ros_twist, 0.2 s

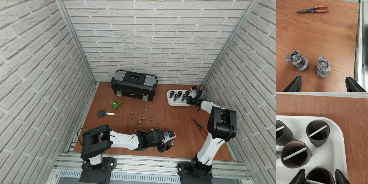R 515 -380 75, 70 2 -71, 3 -100 0, 49. L 142 -141 102, 25 -78 -57, -95 -31 0, 63. Camera -93 37 870, 64 5 -77, 6 -100 -1

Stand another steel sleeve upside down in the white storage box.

right_twist: {linear: {x: -0.001, y: 0.000, z: 0.003}, angular: {x: 0.00, y: 0.01, z: 0.00}}
right_gripper: {position: 0.050}
left_twist: {linear: {x: 0.028, y: -0.087, z: -0.060}, angular: {x: -0.14, y: -0.06, z: -0.01}}
left_gripper: {position: 0.062}
